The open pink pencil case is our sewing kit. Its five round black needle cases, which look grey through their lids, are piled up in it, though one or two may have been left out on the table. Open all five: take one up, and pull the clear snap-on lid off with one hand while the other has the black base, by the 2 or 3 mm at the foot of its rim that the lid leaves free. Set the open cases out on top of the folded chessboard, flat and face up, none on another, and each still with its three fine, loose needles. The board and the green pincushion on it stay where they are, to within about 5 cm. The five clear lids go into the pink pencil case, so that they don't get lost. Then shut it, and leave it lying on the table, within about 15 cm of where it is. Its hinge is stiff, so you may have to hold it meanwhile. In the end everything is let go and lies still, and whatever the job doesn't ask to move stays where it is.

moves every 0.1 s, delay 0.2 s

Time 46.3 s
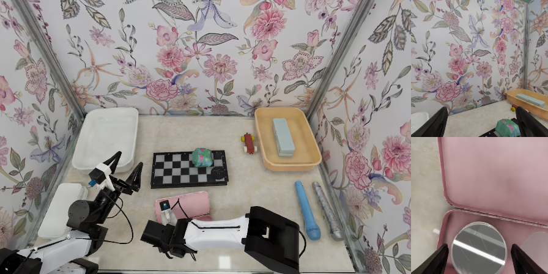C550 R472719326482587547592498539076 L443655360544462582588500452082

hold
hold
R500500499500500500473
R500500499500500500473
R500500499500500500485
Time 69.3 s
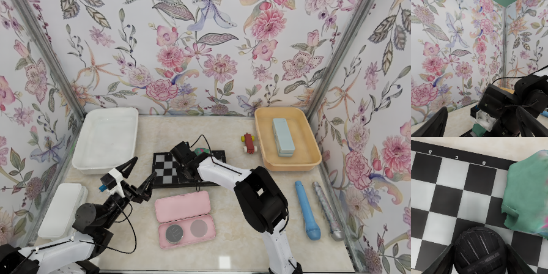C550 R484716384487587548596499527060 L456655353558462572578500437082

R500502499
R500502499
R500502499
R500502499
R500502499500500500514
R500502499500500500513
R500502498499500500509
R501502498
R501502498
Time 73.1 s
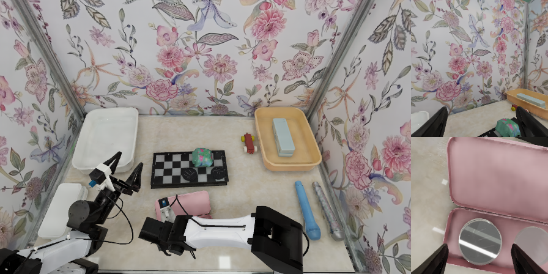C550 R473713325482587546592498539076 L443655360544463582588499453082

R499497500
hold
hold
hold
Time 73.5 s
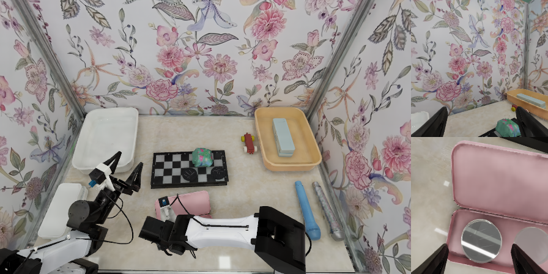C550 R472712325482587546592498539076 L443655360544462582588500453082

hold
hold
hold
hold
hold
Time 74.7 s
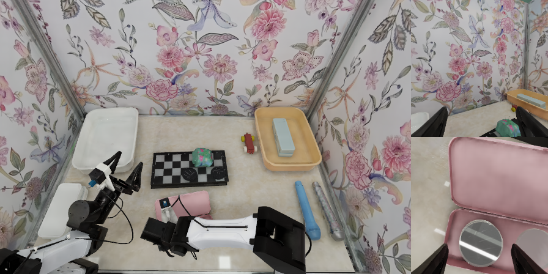C550 R473715326480586547592500540076 L443655360544462582588500453082

R503522501
R505521500499501497500
R506520500498501496500
R507521500498501496500
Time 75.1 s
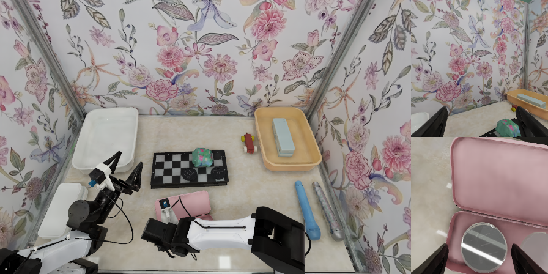C550 R471716326478585547592502540076 L443655360544462582588500453082

R507520500498501496500
R507518499498501496500
R504510499
R500503499
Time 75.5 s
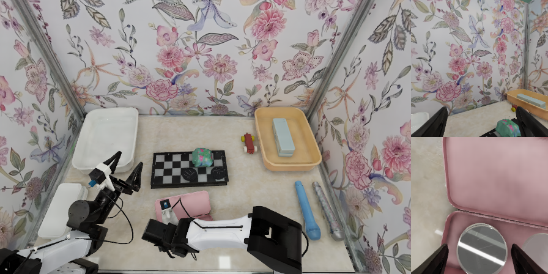C550 R473720326482587547592498540076 L443655360544462582588500453082

hold
hold
hold
hold
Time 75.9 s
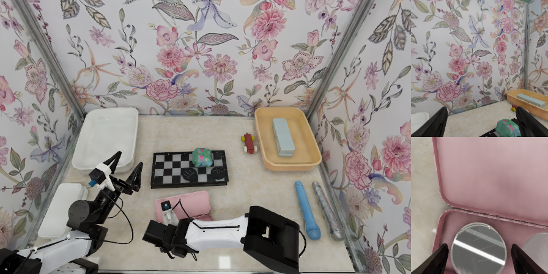C550 R473721326482587546592498540076 L443655360544462582588500453082

R500500500500500500473
R500500500500500500473
R500500500500500500485
R501500500500500500488
R501500500500500500488
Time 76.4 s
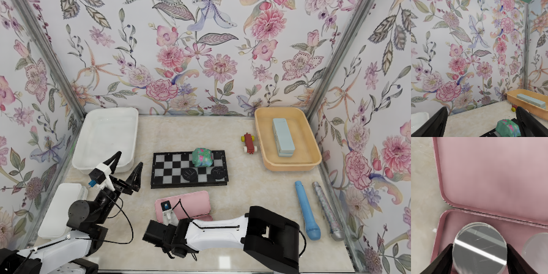C550 R473721326481587546592499540062 L443655360544462582588500453082

R501500500500500500488
R500488500
R500477500
R502460501
R501445502
R508431508501496503490 L507500496500502500500
R517427513501491503490 L514500492
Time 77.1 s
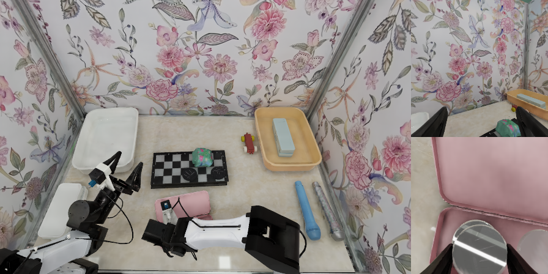C550 R474713326483587545592498539062 L444655360544462582588500453082

R535426521501483500490 L527500485500505500500
R545426526501476499490 L534502481500506500500
R549424528501471498490 L536504480499506501500
R548423526501467498490 L535505480498505501500
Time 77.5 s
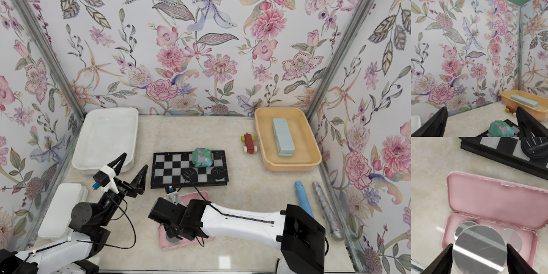C550 R482695334477587544589500546062 L452653355550461577584500446082

R545424523501464498490 L533505482498504501500
R544427519500461498490 L532504483499503501500
R525427511499466498490 L541504480499513501500
R504427504499471498490 L551502474500523500500
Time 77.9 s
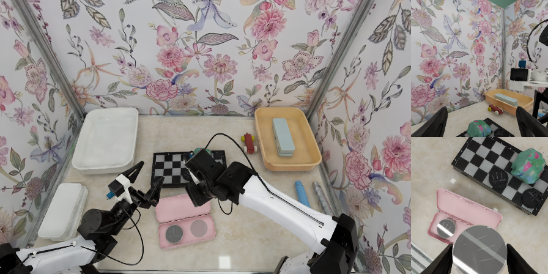C550 R501667351466586539576500565062 L467655346559463572577500436082

R475451486497478497490 L559498484501524499500
R463476471495485496490 L566495494501522498500
R469497463494490495490 L554494503501514497500
R477501468495495497490 L538493504502509496500
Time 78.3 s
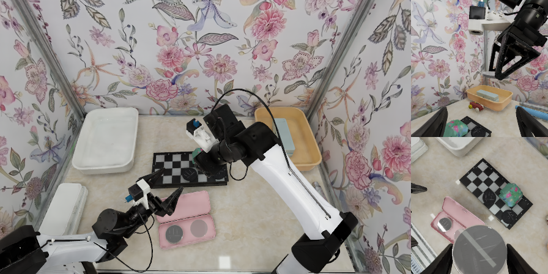C550 R495650353459584535563498577062 L484657344572466561565501424082

R492499483 L517494499502505496500
R498495494 L507496497501504497500
R499494498 L503498494500503497500
R498493498 L502499495500503498500
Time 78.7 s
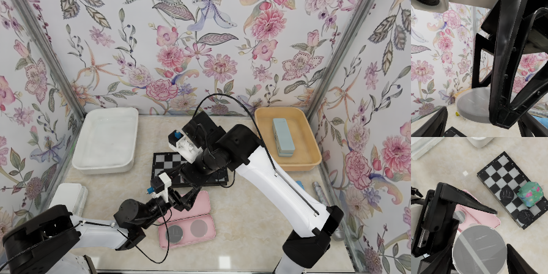C550 R490652345461588528560501580062 L493655346574464557561501421082

R498493498 L502499495500503498500
R498493498 L502500496
R498494498 L502501497
R498497498 L502502497
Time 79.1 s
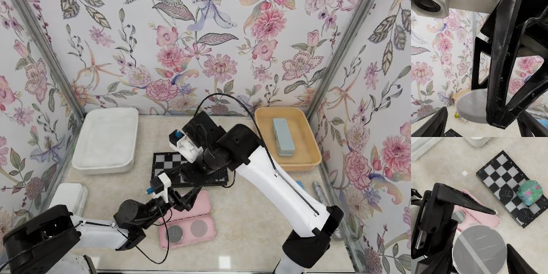C550 R490651345461587529560501580062 L493655345574462556560500420082

R499498498 L502503498
L501502499
L500502500
hold
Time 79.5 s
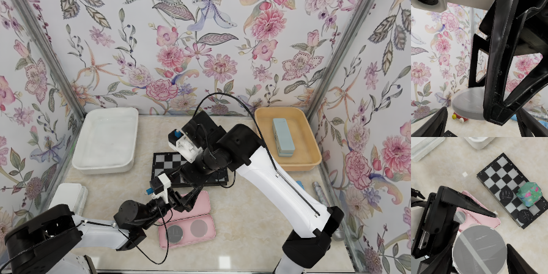C550 R489650345460587529559501580062 L493655345575462554559500419082

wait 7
L500499500
L500496500
L500493500
L499490500499499500500
L499489500
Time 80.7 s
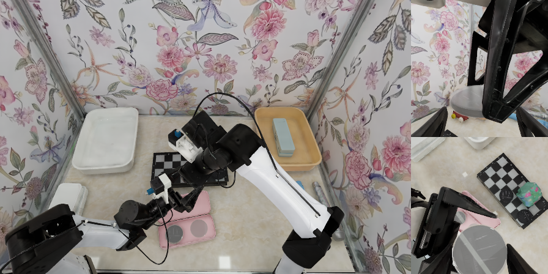C550 R489650345460587529559501580062 L493655345575463554558500419082

L500489501
L501491501
L501491501
L501489501
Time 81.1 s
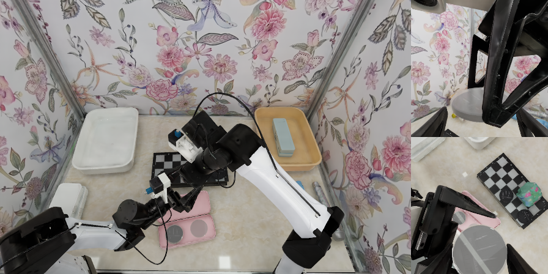C550 R489650345460587529559501580062 L493654344576464555558500419082

L501489500
L500489500501500497500
L500489500501500497500
L500490500
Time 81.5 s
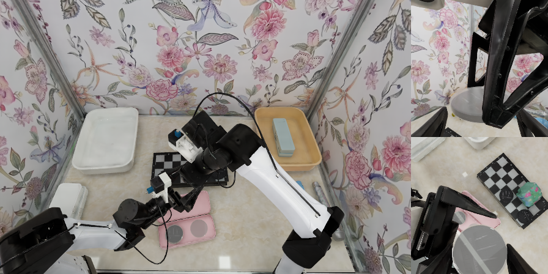C550 R489650345460587529559501580062 L493654345576464555558499419082

L500493500
L500497500
hold
hold
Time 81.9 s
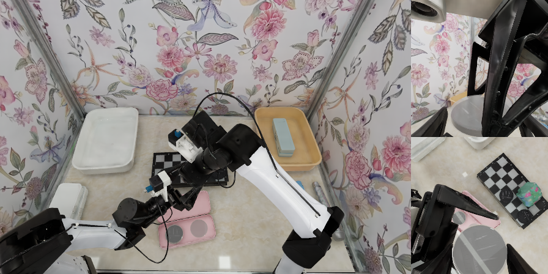C550 R489650345460587529559501580062 L493651345575462554558499419082

hold
L500501500500500500471
L500501500500500500471
L500501500500500500484
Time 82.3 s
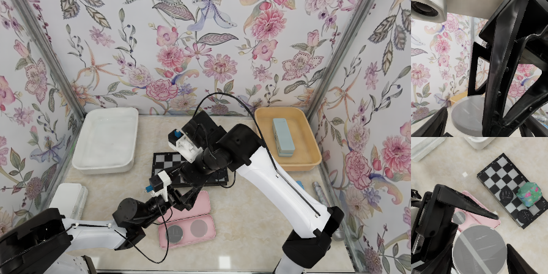C550 R489650345460587529559501580062 L493651345575462555558499419065

L500501500500500500494
L500501500500500500494
L500501500500500500494
L500500500500500500504
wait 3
R500498500 L500504500
R500495500 L500507500
R501493501 L498510499
R503494503 L497514499
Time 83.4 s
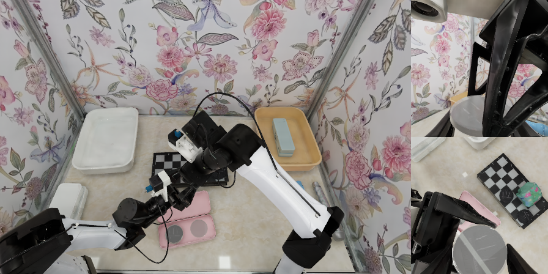C550 R489650344460587529559501580062 L493651344574461554558499419060

R508495506 L492517496498500503500
R513496509 L486520494498500504500
R529506518 L463519492498500505500
R543517525 L441508490
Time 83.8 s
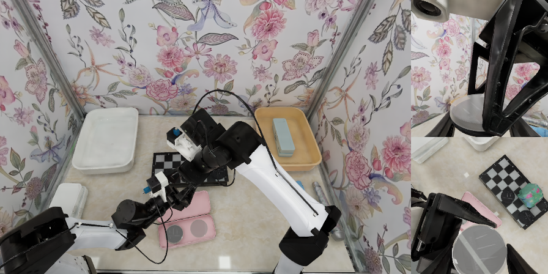C550 R490648346459587529560501580062 L491654343575462555559498419060

R540544514501502499490 L431500504502499500500
R526560500502503501490 L439501516501500501500
R501570482504509503490 L463511519498498504500
R485568481507517505490 L478515510496497504500
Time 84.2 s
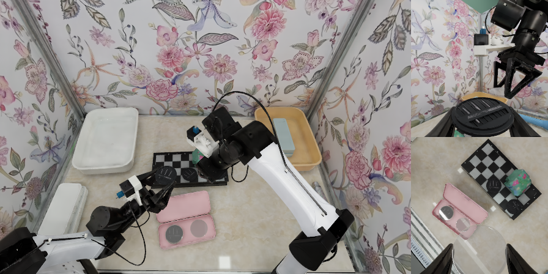C550 R504663349467590527565501576062 L469651347569458559565500424060

R475566481509524507490 L487513502497496503500
R475565483509530507490 L483510506497492502500
R479563488509535507490 L479510510497488502500
R481561489509536508490 L477511512497486502500
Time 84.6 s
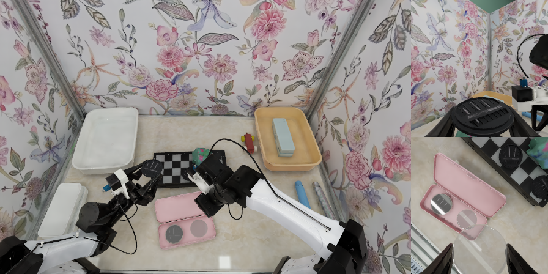C550 R500693334475591532575498566062 L462652350566459564569499428060

R486553496508531508490 L481512511497487503500
R490549501506524506490 L485512510497490503500
R495540507505517506490 L490512507497493503500
R496537509505511505490 L493511504498495503500
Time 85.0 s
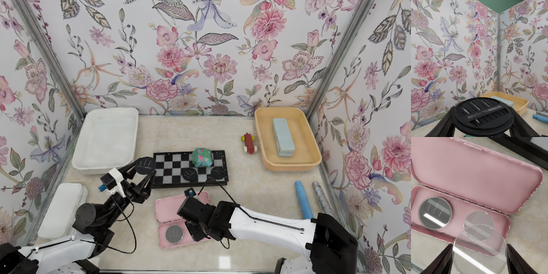C550 R496710329481590540588497548062 L458652352560459569575499434060

R499530507504507504490 L495511503498497503500
R500524506504504502490 L496510502498497503500
R500517505504502502490 L496510502498498503500
R501515504503502501490 L497508501498498503500
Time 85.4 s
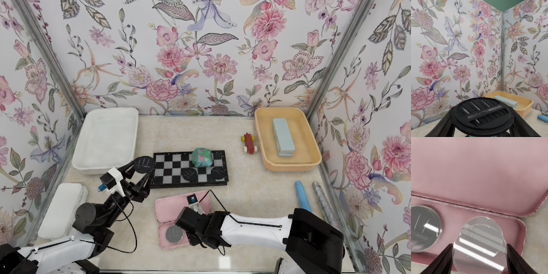C550 R495719330482588543591499541062 L457653353558460571577499436060

R503513503 L498505501
R505510502 L499502500
R506507501
R508507501
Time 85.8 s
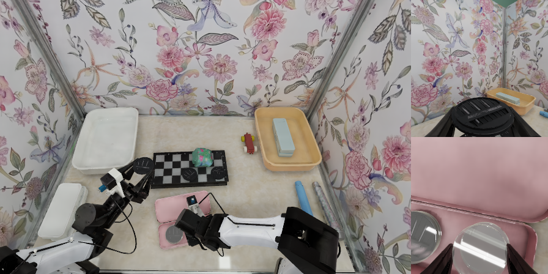C550 R493722331479587545592501540062 L456655353558462573578500438060

R509507500501501497490
R509508500501501497490
R508506500501501497490
R504504501
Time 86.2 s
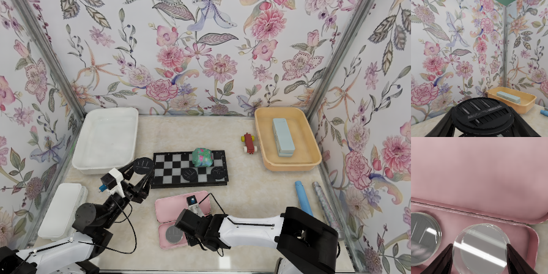C550 R494723331480587546592500540062 L456655353558463573578500438060

R503503500
R502502500
R502502499
R502502499
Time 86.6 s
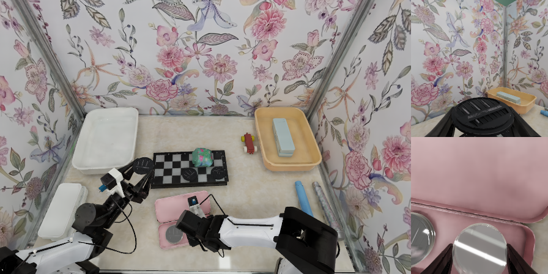C550 R495723331481586547592499539062 L456655353558463573578500438060

R502502499
R502502499
R502502499
R502502499
R502502499
R502502499
R502502499499500499515
R502502499499500499515
R502502499499500499511
hold
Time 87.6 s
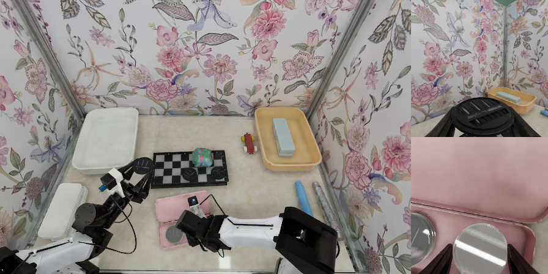C550 R495723331482587547592499539075 L456655353558463573578500438060

R497496501
R497496501
R497485501
R497473500
R497457501
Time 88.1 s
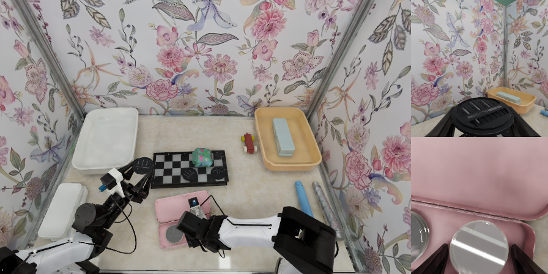C550 R496724331483587546592497539075 L456655353558463573578500438060

R495443503501499504500
R497434508501495504500 L504500498
R503433511501490503500 L508500495
R512426519500482501500 L516500491
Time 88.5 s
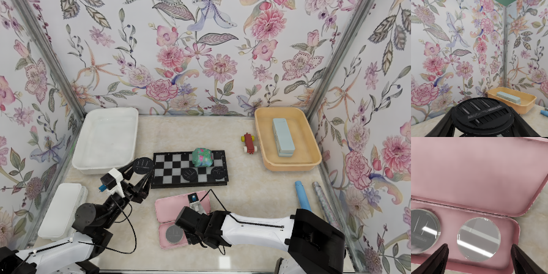C550 R495711331482587546592499540075 L456655353557463573578500438060

R517419523500474499500 L522500487
R518413525500468499500 L523501487
R518412523500463499500 L521501489500496500500
R513415518499462498505 L523501489500499500500
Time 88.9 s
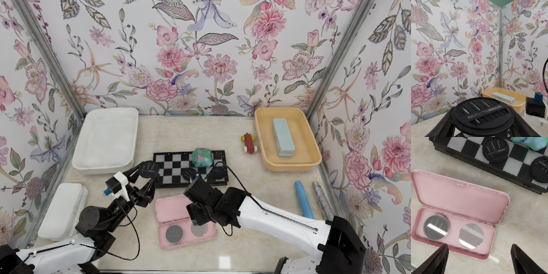C550 R500683343472586543584500554075 L464655348560462570576500435060

R508417514499462498505 L527500487501503500500
R487431503497469497500 L541495485502514499500
R473444493496478497500 L554490483503524498500
R465470477495486497500 L558485495503520497500
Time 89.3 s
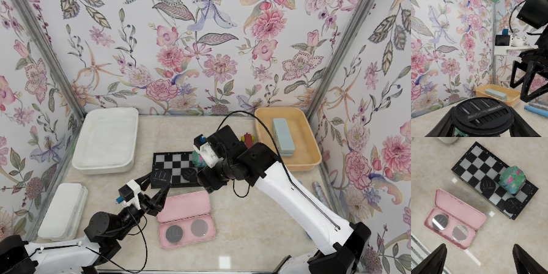C550 R501654354462585537567498574080 L475659343567467566570500429060

R466489467495491498500 L557482502503515496500
R478503470495495498500 L542479504503508495500
R487501483 L528479503503505495500
R493498496 L514478500502503496500
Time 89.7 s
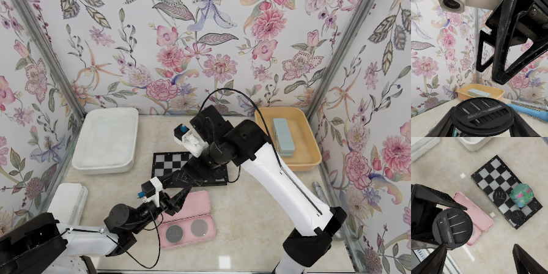C550 R491651345461588528558500582080 L490657345575467557561500421060

R495497501502502502500 L509479499502502497500
R495497501502501502500 L508486498
R495497501502500502500 L506489497
R495496501502500503500 L506491497
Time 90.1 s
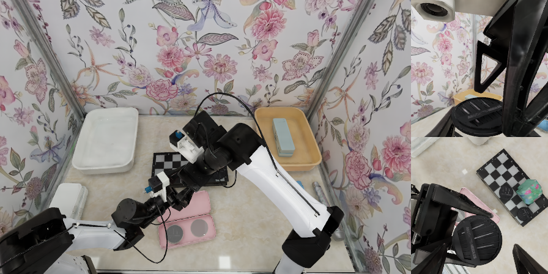C550 R491651344462588528559500581080 L492653345575463556560500420060

R495495501502500503500 L506492497
R494495501502500503500 L505491497
R495494501503500503500 L505490497
R496494501502500503500 L504491498
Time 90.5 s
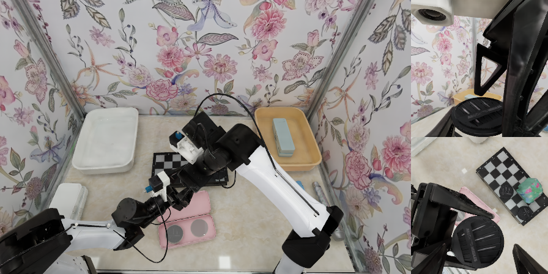C550 R490652344462588527559500580080 L493653345575464556560500420060

R498495501 L502494499
R500496501 L501498499
R500497500
R501497500
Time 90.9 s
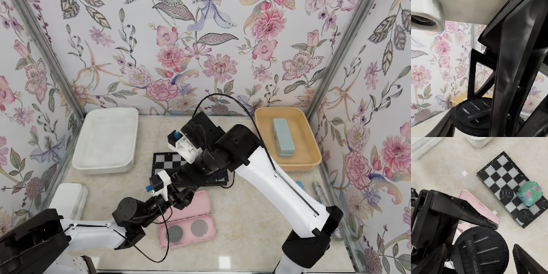C550 R489651345461587529559500581080 L493651345575462554559501419060

R501497500
R501498499
R501498500
R502498500
R501498500
R501498500
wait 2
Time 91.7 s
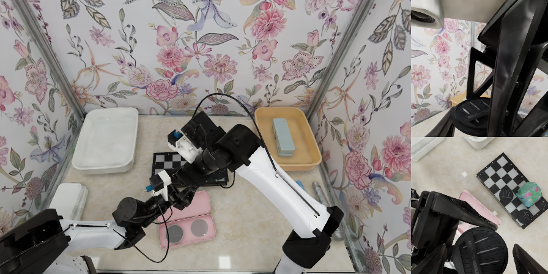C550 R489651345460587529559500580080 L493651345575462554559500419060

hold
R500499500500500500469
R500499500500500500469
R500499500500500500483
R500499499500500500490
